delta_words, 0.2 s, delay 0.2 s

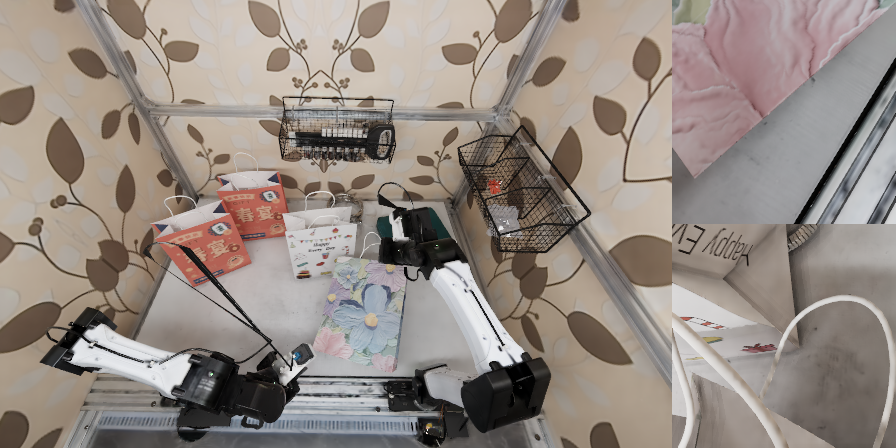R 137 653 435, -32 78 54, 94 32 9, 3. L -80 730 150, 60 69 41, 54 4 -84, 3. Camera 891, 0 77 63, 100 0 0

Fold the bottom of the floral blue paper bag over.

R right 15 down 52 away 36 tipnear 10 ccw 7 tipleft 7 close 3 L right 24 down 17 near 16 tipnear 5 cw 3 tipleft 5 close 3
